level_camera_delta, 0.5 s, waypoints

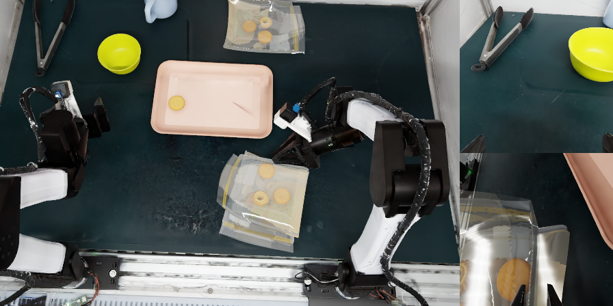R 119 866 292, -84 51 -18, 17 55 82, 16. L -358 844 414, -17 43 89, 98 2 17, 94. Camera 918, 0 94 33, 100 0 0

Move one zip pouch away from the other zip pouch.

R502521494500501500494 L500500500
